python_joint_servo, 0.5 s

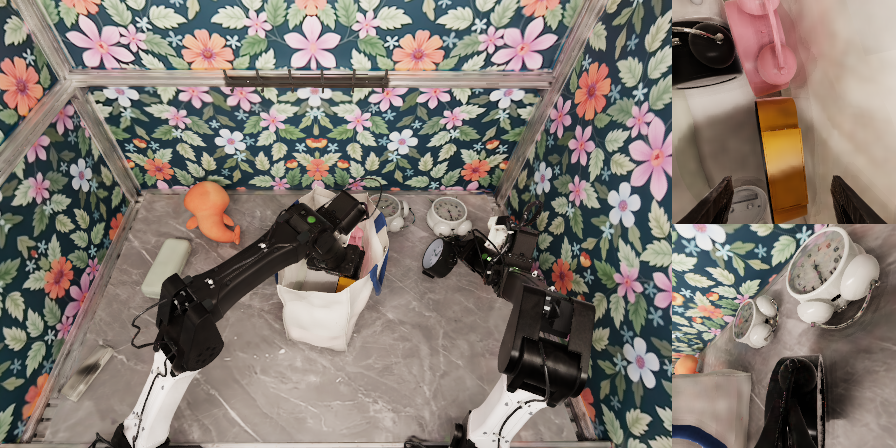R joints -20 101 56 6 -38 29, 451 -362 117, 77 37 -51, -14 -70 -71, 5. L joints -47 129 128 -67 1 -28, 362 -74 156, 25 -26 -93, -35 -92 16, 68. Camera -124 -57 900, 64 0 -77, 0 -100 0
right.servo_j([-0.352, 1.764, 0.971, 0.113, -0.664, 0.503])
right.gripper.move(0.005)
left.servo_j([-0.815, 2.260, 2.234, -1.161, 0.023, -0.482])
left.gripper.move(0.068)

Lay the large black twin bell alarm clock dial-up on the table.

right.servo_j([-0.401, 1.958, 0.901, 0.250, -0.645, 0.427])
right.gripper.move(0.001)
left.servo_j([-0.820, 2.275, 2.240, -1.178, 0.034, -0.495])
